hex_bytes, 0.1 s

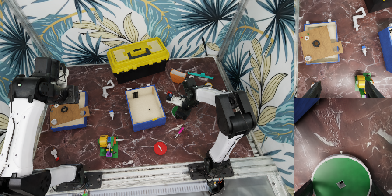R 175 864 473, -25 96 12, 44 1 90, 84. L -322 579 388, -4 88 47, 100 1 8, 68. Camera 882, -1 84 55, 100 1 0

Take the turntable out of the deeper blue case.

8008008008008008007E280980D8258087FF7F7492
